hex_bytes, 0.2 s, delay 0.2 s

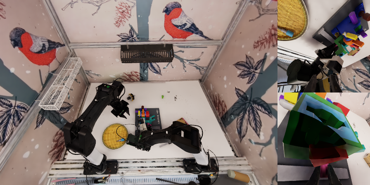R 57 826 364, 23 47 85, 90 -44 0, 11. L -84 667 366, 42 90 -10, 65 -21 73, 22. Camera 883, -1 77 64, 100 1 0

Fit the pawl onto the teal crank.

80080D7FA8017F97EAEDF800800800800800800C1E
